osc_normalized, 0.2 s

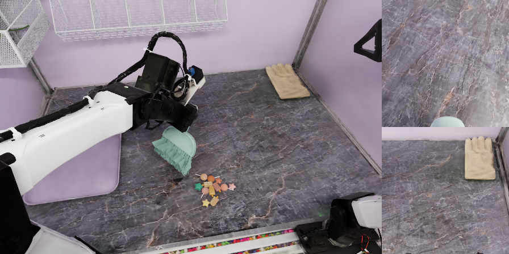R 216 -303 414, 77 -1 -64, -1 -100 0, 47. L 313 26 191, 45 -56 -70, -78 -62 0, 19. Camera -112 97 628, 65 -11 -75, -17 -99 0

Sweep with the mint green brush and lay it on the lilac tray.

[0.000, 0.000, 0.000, 0.000, 0.000, 0.000, -0.04, 0.126, 0.311, -0.052, 0.225, 0.130, -0.082, 1.00]
